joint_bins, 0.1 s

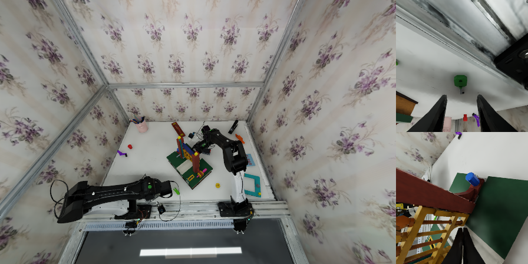R joints 20 121 91 -54 -55 -34, 340 -32 106, -22 80 -56, 76 -22 -61, 0. L joints -71 68 37 -65 -17 73, 93 188 55, 25 19 -95, -57 82 1, 46. Camera -128 -71 883, 65 -1 -76, -2 -100 0

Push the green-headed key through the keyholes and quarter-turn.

128 128 128 128 128 128 0 133 129 124 134 129 132 141
